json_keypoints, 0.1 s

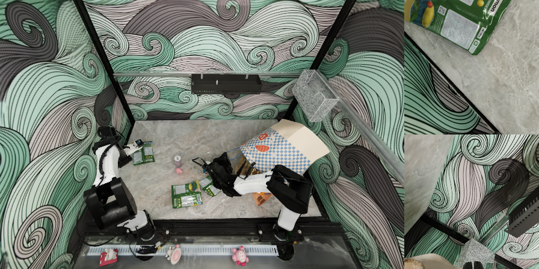R 334 -65 162, 96 -24 -15, 25 46 85, 4. L 300 451 173, 35 18 -92, -68 -62 -38, 29. Camera -153 60 887, 65 0 -76, 0 -100 0
{"right": {"points": [219.0, -36.2, 180.0, 331.2, -70.5, 152.4, 337.0, -59.7, 172.5]}, "left": {"points": [257.3, 429.7, 283.3, 283.1, 435.4, 163.7, 316.6, 466.0, 182.5]}}

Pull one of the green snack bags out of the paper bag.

{"right": {"points": [218.7, -36.4, 177.0, 331.3, -70.0, 151.0, 336.3, -60.4, 167.8]}, "left": {"points": [257.3, 429.7, 283.2, 282.8, 435.2, 163.4, 316.9, 466.3, 182.5]}}
